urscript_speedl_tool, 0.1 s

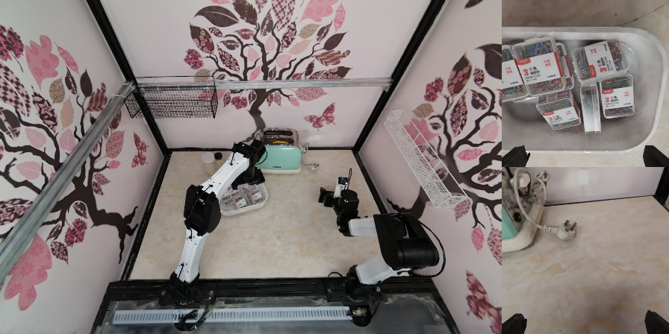R 367 795 524, 7 39 92, 99 5 -9, 93. L -28 741 519, -5 99 14, 96 0 28, 89. Camera 886, -1 76 65, 100 1 0

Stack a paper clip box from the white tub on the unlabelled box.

speedl(in_tool([0.000, 0.000, 0.000, 0.00, 0.00, 0.00]), a=5) # right
rq_move(0) # right
speedl(in_tool([0.078, 0.066, 0.119, -0.02, 0.02, -0.72]), a=5) # left
rq_move(32) # left
